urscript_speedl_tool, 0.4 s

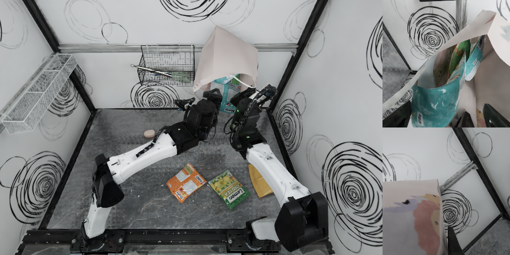R 225 456 561, 37 -11 92, 78 58 -24, 4. L 90 492 536, 35 12 93, 5 -99 11, 88. Camera 879, 0 77 64, 100 0 0

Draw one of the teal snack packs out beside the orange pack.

speedl(in_tool([0.000, 0.001, -0.002, 0.01, 0.01, 0.00]), a=5) # right
rq_move(251) # right
speedl(in_tool([0.000, 0.000, 0.000, 0.00, 0.00, 0.00]), a=5) # left
rq_move(15) # left
